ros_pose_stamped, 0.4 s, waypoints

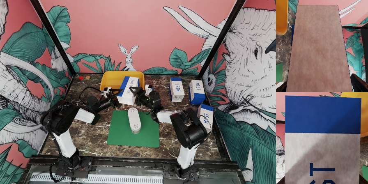R 404 6 195, 58 81 -8, -1 -9 -100, 79. L 375 67 197, 55 -83 11, -1 13 99, 95. Camera -106 -73 878, 60 5 -80, 8 -100 0
right_pose: {position: {x: 0.4039, y: 0.0065, z: 0.1950}, orientation: {x: -0.706, y: 0.208, z: -0.222, w: 0.640}}
right_gripper: {position: 0.0788}
left_pose: {position: {x: 0.3754, y: 0.0673, z: 0.1968}, orientation: {x: 0.631, y: 0.210, z: 0.192, w: 0.721}}
left_gripper: {position: 0.0948}

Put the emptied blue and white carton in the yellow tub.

right_pose: {position: {x: 0.4038, y: 0.0065, z: 0.1952}, orientation: {x: -0.706, y: 0.207, z: -0.221, w: 0.640}}
right_gripper: {position: 0.0748}
left_pose: {position: {x: 0.3761, y: 0.0665, z: 0.1894}, orientation: {x: 0.639, y: 0.215, z: 0.189, w: 0.714}}
